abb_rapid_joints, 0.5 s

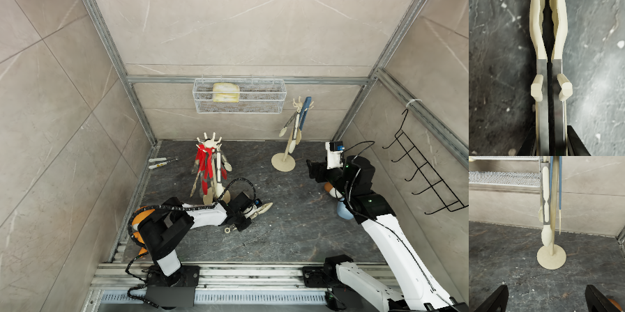R joints 10 55 58 -23 0 -1, 333 -246 329, 92 17 -35, 18 -98 0, 74. L joints -50 97 47 -14 4 8, 223 15 21, 22 -39 -89, -86 -51 1, 26. Camera -114 72 885, 64 0 -77, 1 -100 1
T_ROB_R: MoveAbsJ [10.3,55.0,57.8,-23.1,-0.3,-0.6], vmax, fine, tool0;
T_ROB_R: g_MoveTo 74.0;
T_ROB_L: MoveAbsJ [-50.3,97.2,47.0,-13.9,4.0,7.9], vmax, fine, tool0;
T_ROB_L: g_MoveTo 25.6;

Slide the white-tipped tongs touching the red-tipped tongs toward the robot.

T_ROB_R: g_MoveTo 74.5;
T_ROB_L: MoveAbsJ [-50.7,100.3,47.1,-6.5,4.5,8.2], vmax, fine, tool0;
T_ROB_L: g_MoveTo 15.1;
